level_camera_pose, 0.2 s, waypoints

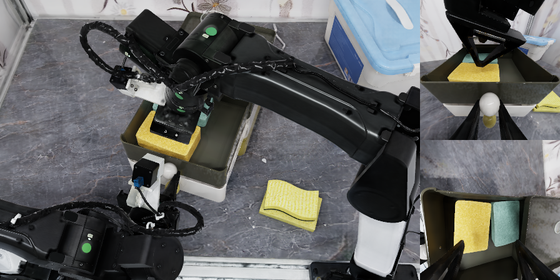R -64 539 390, -21 91 35, 30 -28 91, 81. L -83 598 290, 32 21 92, 94 1 -33, 29. Camera 773, -1 85 52, 100 1 0
R484635347479591535530472591081 L479649322532521592594501467029

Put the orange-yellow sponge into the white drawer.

R486633344475594525532484593082 L479649322532521592594501467024
